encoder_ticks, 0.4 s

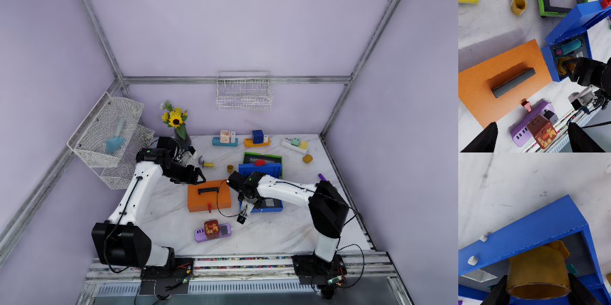R joints 52 107 78 -56 17 -101, 257 -50 65, 27 -12 -96, 47 88 2, 55. L joints -5 83 81 -73 32 7, 277 186 220, 17 -55 -82, -34 -81 47, 70. Camera -128 63 874, 64 -1 -77, -2 -100 0
2641,3265,2935,1407,2239,904,55,1990,2988,2965,1219,2412,2122,70

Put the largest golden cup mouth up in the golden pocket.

2640,3285,2923,1437,2224,901,41,1990,2988,2965,1219,2412,2122,71
